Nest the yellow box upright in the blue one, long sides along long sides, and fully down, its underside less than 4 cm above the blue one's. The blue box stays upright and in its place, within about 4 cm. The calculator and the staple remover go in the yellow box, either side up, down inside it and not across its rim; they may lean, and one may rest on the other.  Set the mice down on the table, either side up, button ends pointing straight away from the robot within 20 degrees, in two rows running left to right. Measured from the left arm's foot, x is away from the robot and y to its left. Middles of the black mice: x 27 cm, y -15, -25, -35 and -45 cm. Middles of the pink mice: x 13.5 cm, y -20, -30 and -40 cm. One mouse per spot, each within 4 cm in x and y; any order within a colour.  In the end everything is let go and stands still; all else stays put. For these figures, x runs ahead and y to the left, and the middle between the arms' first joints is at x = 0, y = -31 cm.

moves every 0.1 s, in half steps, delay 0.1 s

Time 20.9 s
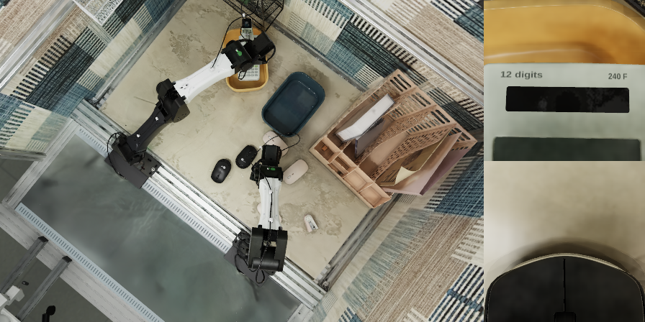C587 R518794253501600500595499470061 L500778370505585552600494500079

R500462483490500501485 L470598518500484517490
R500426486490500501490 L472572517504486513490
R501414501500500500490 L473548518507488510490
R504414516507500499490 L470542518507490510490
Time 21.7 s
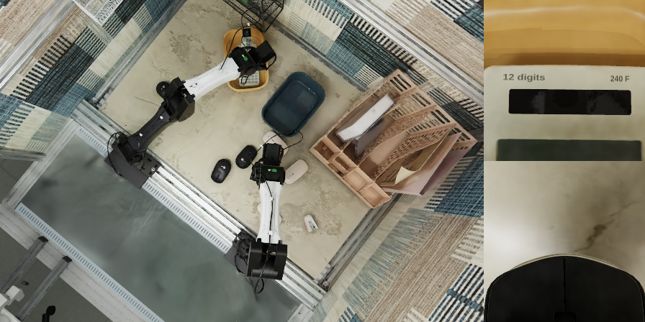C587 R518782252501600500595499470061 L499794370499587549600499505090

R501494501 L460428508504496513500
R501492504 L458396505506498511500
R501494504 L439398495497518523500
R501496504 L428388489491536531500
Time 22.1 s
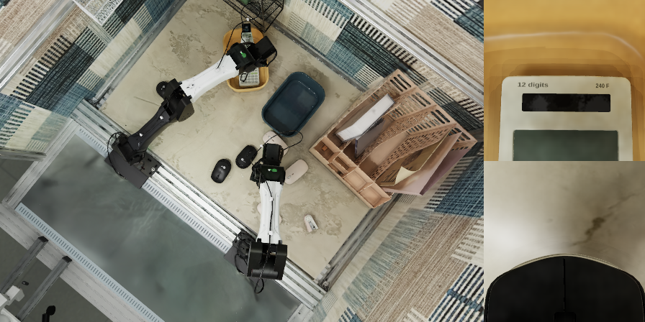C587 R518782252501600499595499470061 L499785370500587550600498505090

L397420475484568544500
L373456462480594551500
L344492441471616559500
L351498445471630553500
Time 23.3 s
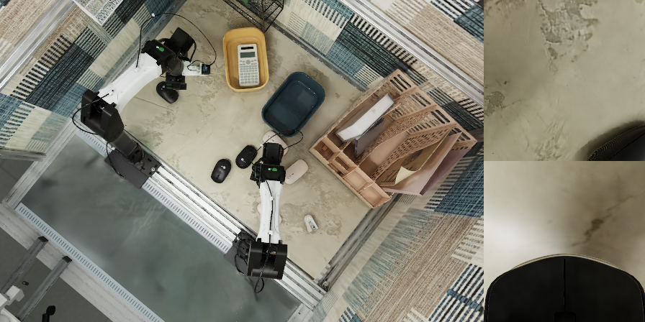C587 R518781252501600499595499470061 L437769346499599514486513402090

L402530434472622511500
L431538447477596508500
L464534460482564507500
L479526467484538504500
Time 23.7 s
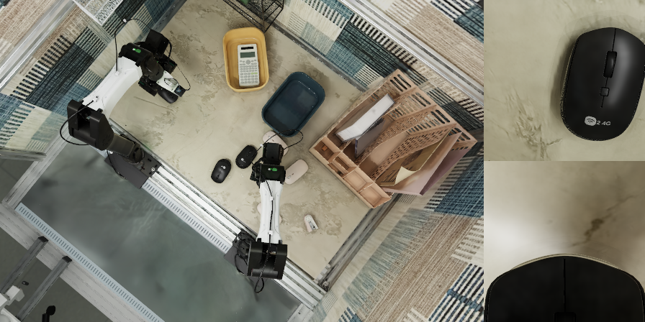C587 R518781252501600499595499470061 L423771340499600506436504423090

L486516477489518503500
L486514477489508503500
L486514477489502503500
L485514476489500503500
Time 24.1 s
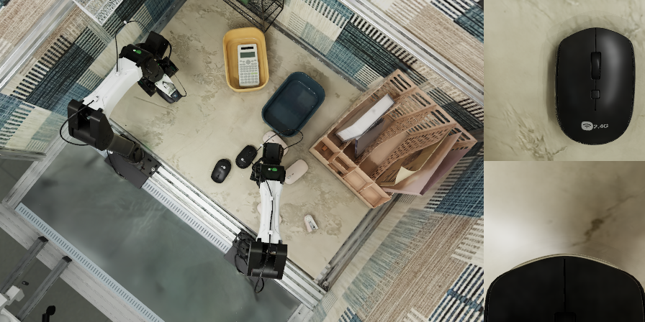C587 R518781252501600498595499470061 L423772340500600505427503432090

L486512477489498503500
L490508482491498503500
L493502487494500503500
L496502490
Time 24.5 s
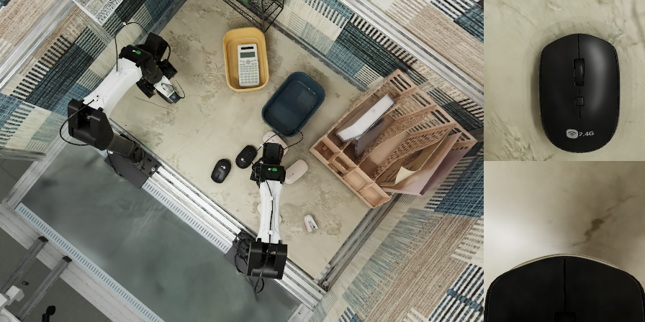C587 R518781252501600498595499470061 L421774338499600501427500432090

L497502494
hold
hold
hold
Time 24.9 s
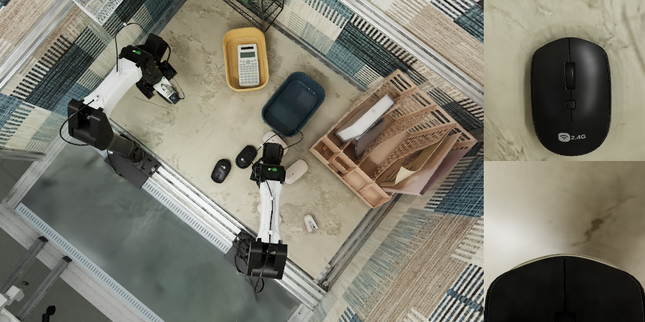C587 R518781252501600499595499470061 L421774337499600500427499432090

hold
R501502507501512501490 L503530509504498499500
R504504513501524501490 L505562517506498497500
R507526521501546501490 L503586514504496499500
R510546530503562500490 L504592516504496499500
R507566518501558501490 L504582516503496500500
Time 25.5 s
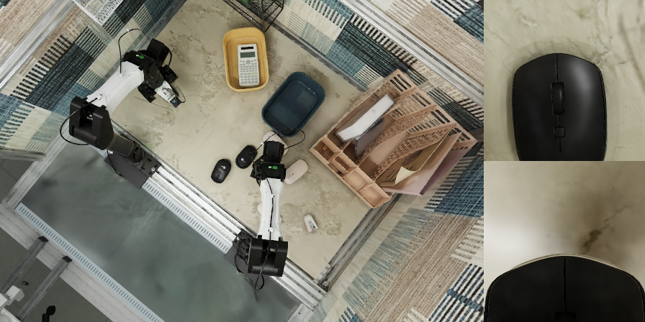C587 R519783254501600499592499460061 L420782335498600499427498432090

R503574506500546500490 L504566516
R500564492499530501490 L505548520504496499500
R500552483496520501490 L505542517504496499500
R500536486496512501490 L504538513
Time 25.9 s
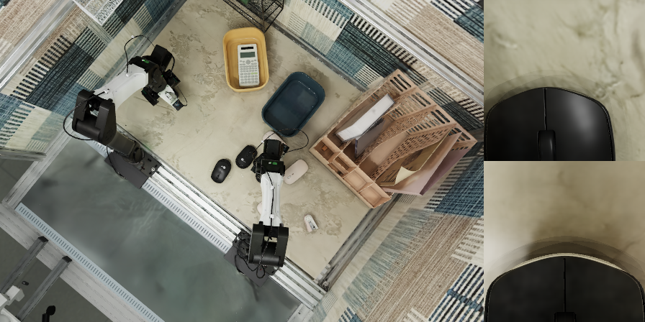C587 R520793256501600498583498444061 L420791335498600498427497432090

R500528486496508501490 L501536510
R499522482496506501514 L501530507500496500480
R497520475493506501514 L501526507500496500480
R497498472490506501512 L500520506499496501464
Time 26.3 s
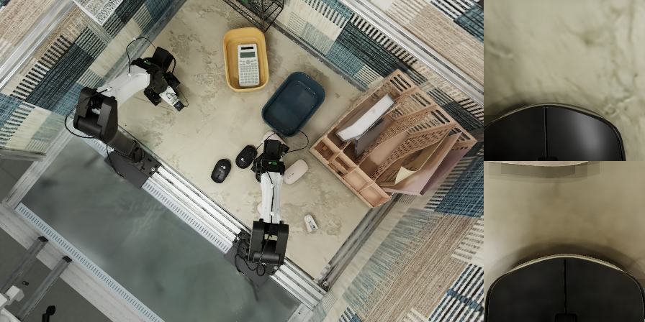C587 R520795256501600499582499442068 L420795335498600499427498432076

R496472473489506503500 L500518503497496503475
R502430484499494507495 L497504497494496503485
R507392501510482510495 L494494494493496504485
R521392527532450516500 L494460494494496503485
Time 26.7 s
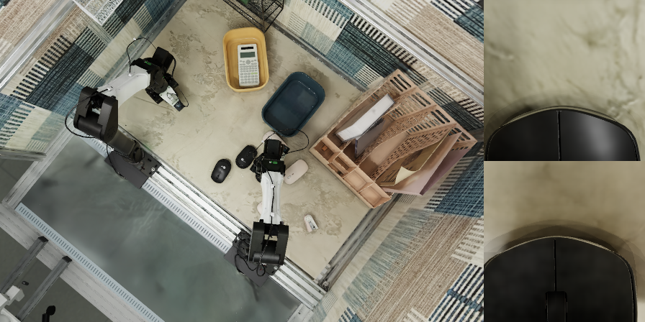C587 R520791256500600497582498443071 L420795335498600499427498432061

R532408544546422519500 L496426499496496501490
R539452540555394516500 L504414513504496499490
R539482540561376513500 L508416523510498496490
R535496541571366506500 L504448513506498497490
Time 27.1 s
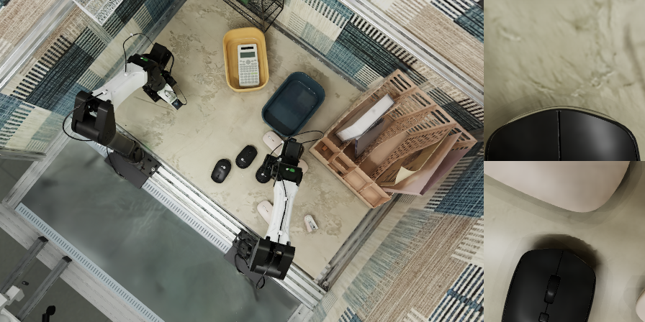C587 R528779262491598516595513472070 L420786335498600498427497432061

R531504540576362501500 L500476506
R527504538579368495500 L500490503
R524506538579376489500 L501490507
R511496528567402488500 L503490511
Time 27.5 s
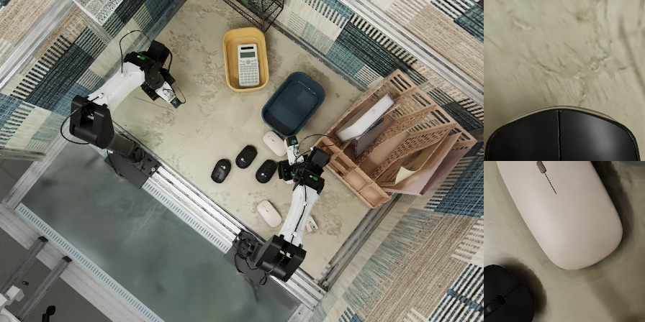C587 R538779267475590537593512534070 L420783335498600498427497432061

R500480523555424488500 L504490513
R489476517538450493500 L504492513
R484480513525470500500 L504494510
R484486510516484504500 L501498504
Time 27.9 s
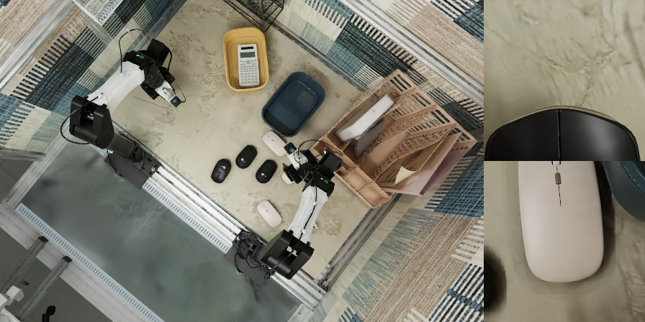C587 R541779269467582546576495564070 L420782336498600499427498431061

R484490507511490506500
R486492506507494507500
R487492504507496507500
R489494503504498507500
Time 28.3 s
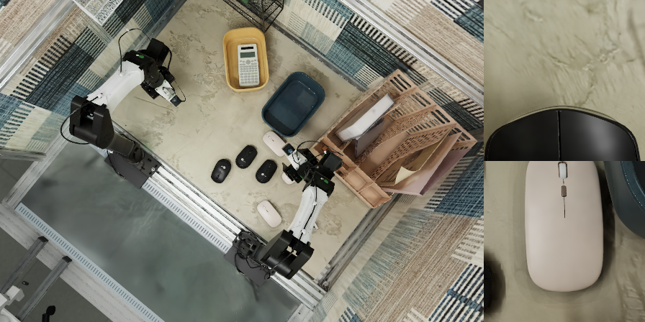C587 R540778270465581547573492568070 L420781336499600500428499431061

R493496501
R494498500
hold
hold
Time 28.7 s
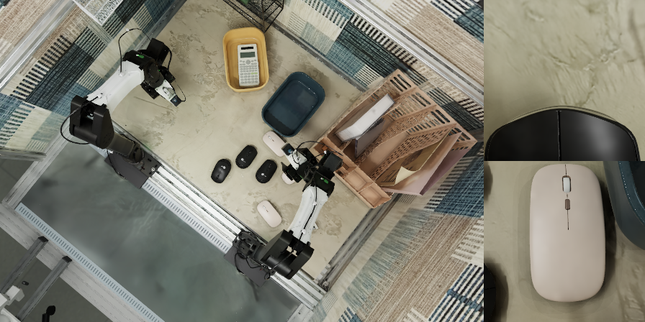C587 R539777271462579549572492569070 L420781336499600500428499431061

hold
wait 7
L511500489500490500490
L524500479499480501490
L549502452499448501490
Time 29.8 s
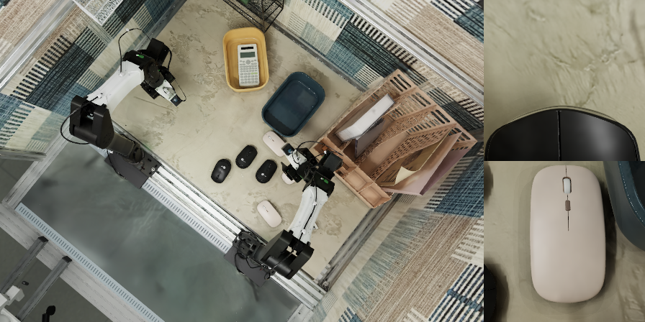C587 R539777271462579549572492569070 L420781336499600500430499429061

L567506429497422503490
L581506412500392503490
L586502405501368504490
L593498409504354504490
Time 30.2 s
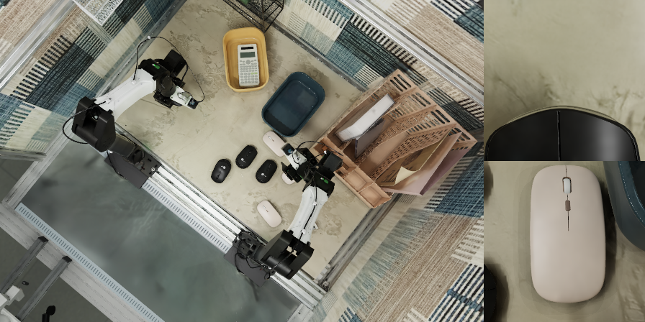C587 R539777271462579549572492569070 L432782326497600497456496410061

L596496415506344503490
L601498415507338501490
L611500416507334501490
L614520428507346499490
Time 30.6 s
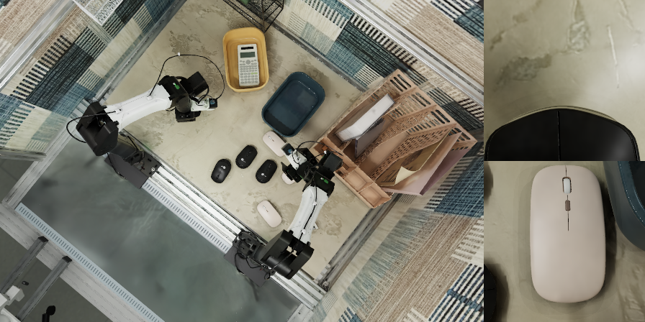C587 R539777271462579549572493569070 L446782313497600497515497401061

L609538437507356493490
L574562455507390496490
L541578476507422496490
L513566493507454499490
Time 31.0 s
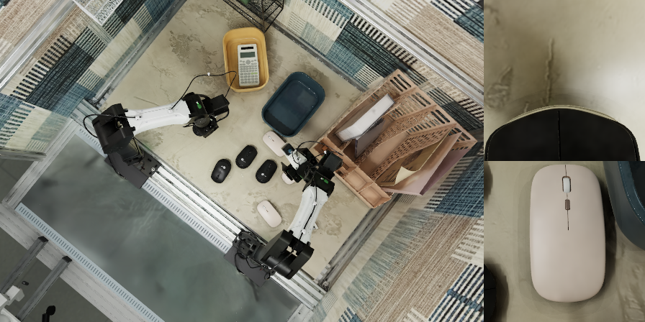C587 R539777271462579549573493568070 L459787301498600496566498425061

L497556500506474503490
L497540503506486500490
L497532506506494500490
L490524501506498503514
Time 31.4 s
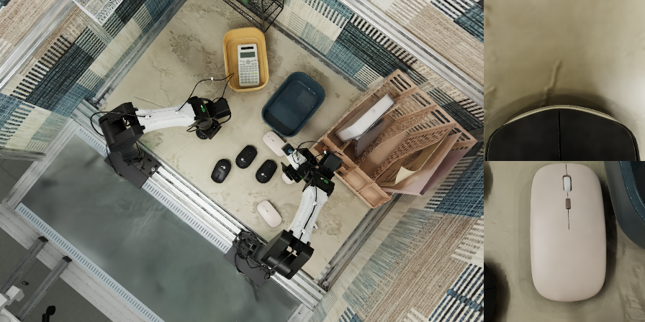C587 R539777271462579549573493568070 L460794300498600496577499436061

L487520498504500504514
L483498497504500507512
L482476498503500509500
L484432513508496509491
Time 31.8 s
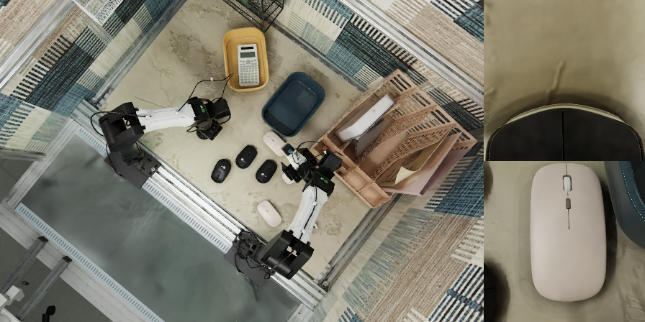C587 R539777271462579549573493568070 L459795300497600495578499437074

L495390530514494503491
L518374575533480496494
L527378616547466493500
L537420657560450489500
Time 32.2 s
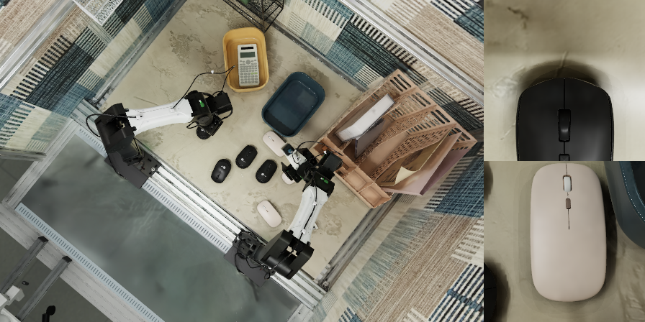C587 R539777271462579549573493568070 L463780305500600500581500441066

L544458681565440486500
L544492687567436485500
L549502690569434479500
L555492693572434471500
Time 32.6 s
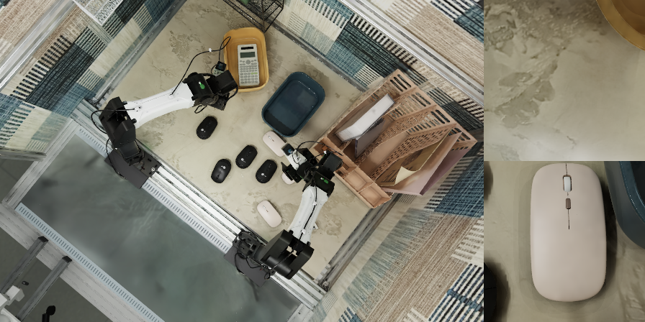C587 R539777271462579549573493568070 L469773329503597525594506467066

L560478699575434463500
L556482680570442462500
L548490657561450465500
L526524603545466478500
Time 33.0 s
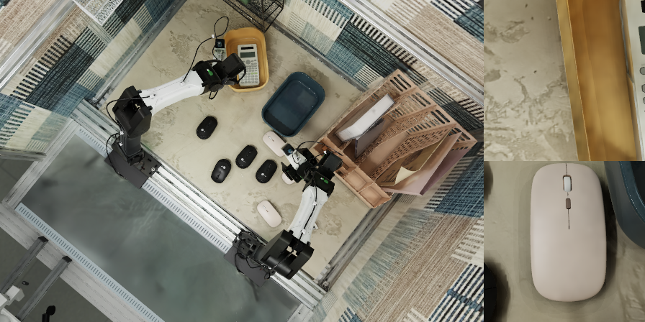C587 R539777271462579549573493568070 L477775354504586551600497497066

L511550565533478488500
L501538535521486493500
L496524521516492499500
L496504518514492497500
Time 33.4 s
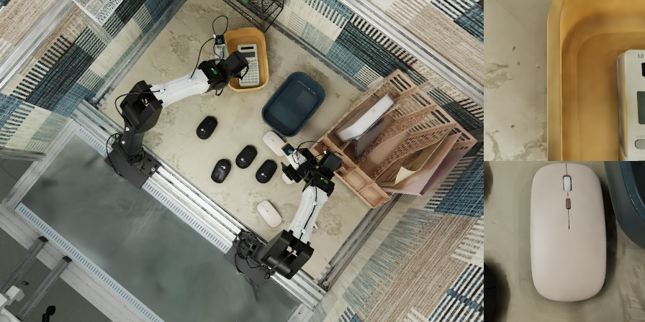C587 R539777271462579549573493568070 L479782361505580559599490505066

L496496518514494500500
L493498515513494502500
L491498514513494502500
L491498514513494502500
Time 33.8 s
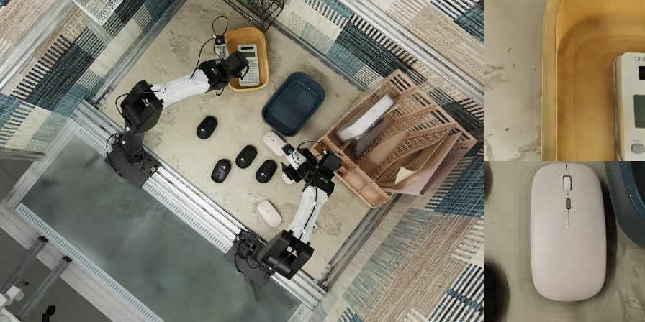C587 R539777271462579549573493568070 L480782362506580560599489506066

L491500511511494503500
L496498510507496501500
L499496507
hold
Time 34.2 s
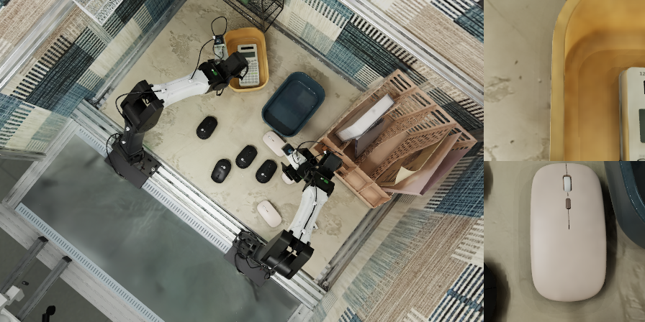C587 R539777271462579549573493568070 L479781363504577564599489508066

hold
L499504499
L500504497
L499504499
L499504499
L500504497
L500504497
hold
L499504499
R489522520503500497500
R477544539504498496500
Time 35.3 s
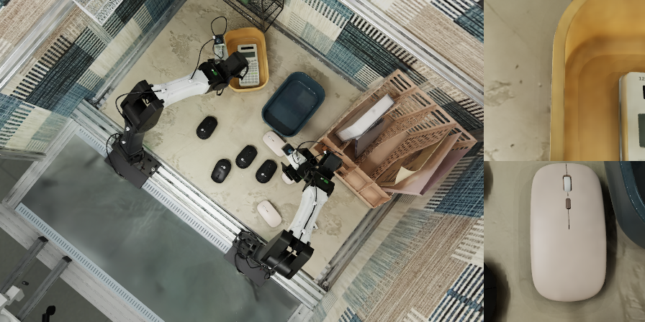C587 R539777271462579549573493568070 L479781364503576565599489508066

R470562549 L500504497
R467572555500500497500
R477566542
R486554531499504499500
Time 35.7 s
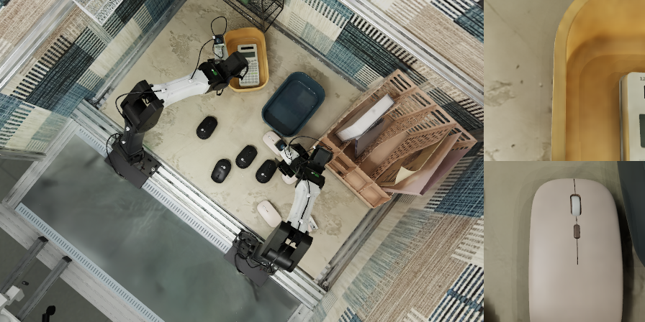C587 R533785276462579548571492570070 L479781364503576565599489508066

R491540525
R494534523500504500500
R493534518
R491532514
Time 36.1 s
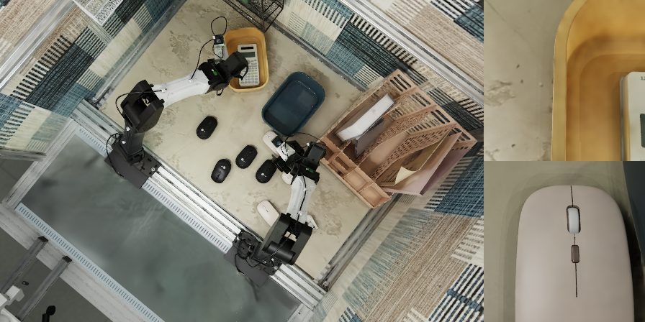C587 R532790279463579549572492569070 L479781364503576565599489508066

R491528511
R491526508497500500500
R494522506496500501472
R496520501494500500472
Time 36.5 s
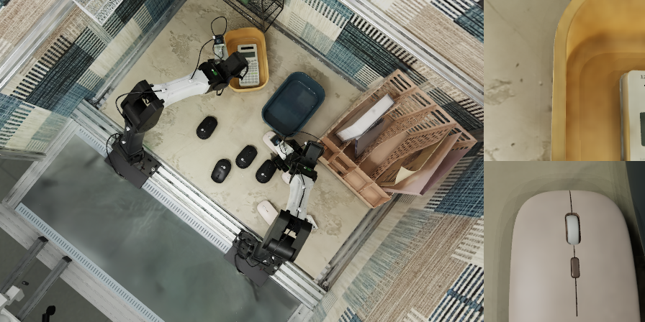C587 R531792280463579549573492568063 L479782364503577564599489508066

R493506496493500501485
R490496490491500503488
R487460487493500501488
R486424486497498500488
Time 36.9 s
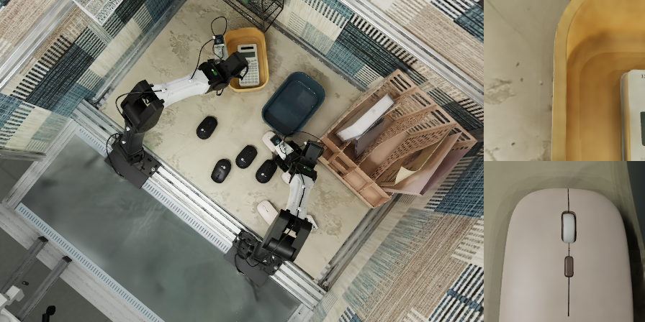C587 R530792280463579548573493568054 L479782364503577564599489508066

R493412496
R507410513509500497490
R510440518509500497490
R504468510
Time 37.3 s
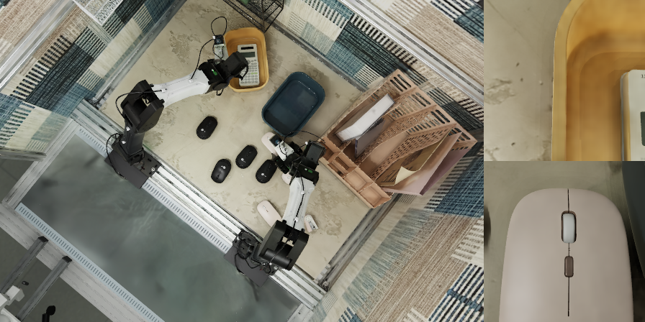C587 R530782278463580547573494568054 L479782364503577564599489508066

R501482507
R503480509
R504480513507500499490
R506480514507500499490
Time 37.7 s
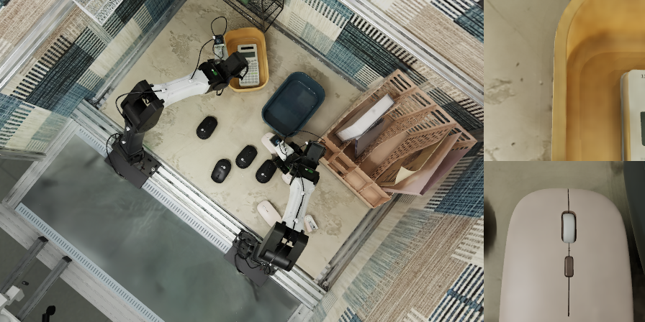C587 R529782277462580546573495568054 L479782364503577564599489508066

R504480513507500499490
R504482513507500499490
R501486507
R501492504
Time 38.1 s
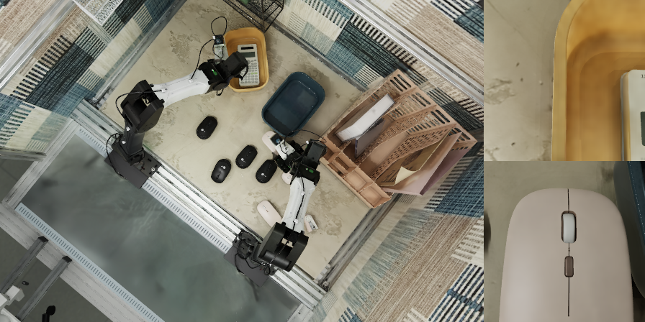C587 R530780279463580548573494568054 L479782364503577564599489508066

R500494503
R497496503
R497498503
hold
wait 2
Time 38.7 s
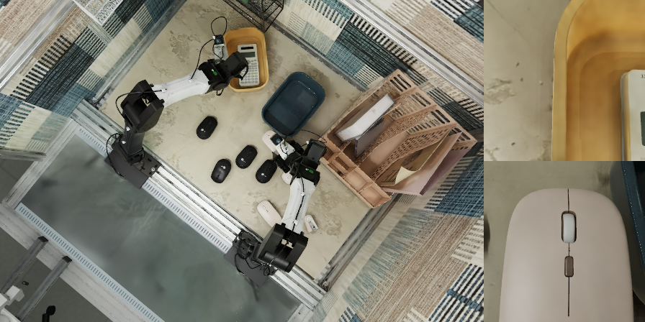C587 R530780279463579548573493568054 L479782364503577564599489508066

hold
hold
hold
R493496484493510496490
R486492472487520493490
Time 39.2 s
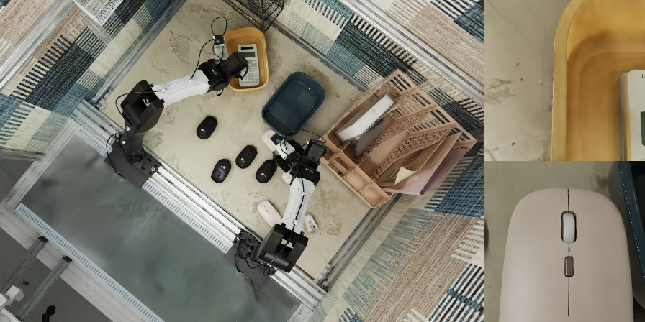C587 R530779279463579549573493568054 L479782364503577564599489508066

R464494443482548487490
R443504419476572484490
R423518390472598486490
R426522379473618484490
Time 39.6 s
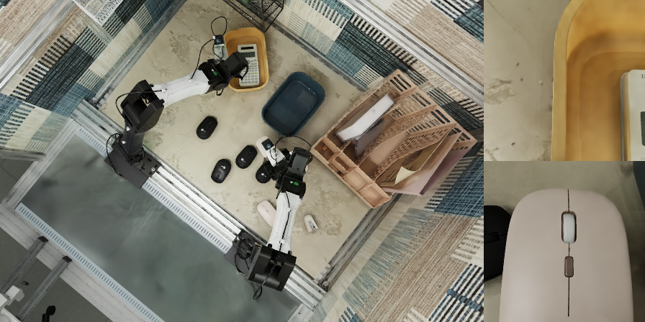C587 R520776270475583550584493554054 L479782364503577564599489508066

R430526375483632486490
R436526372492642483490
R447522375504648482490
R453516375514652475490
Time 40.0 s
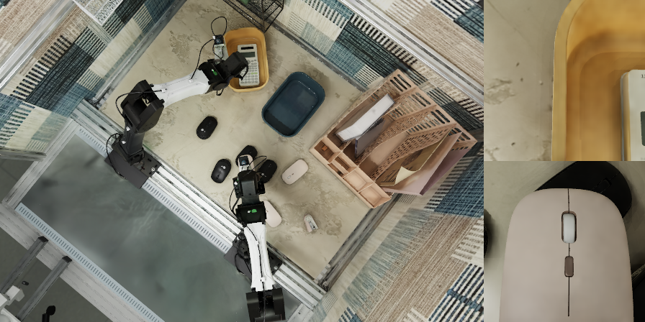C587 R499776252499588547599493514054 L479782364503577564599489508066

R453536386526644478490
R449554399534638478490
R464568429540614481490
R479578453543592483490
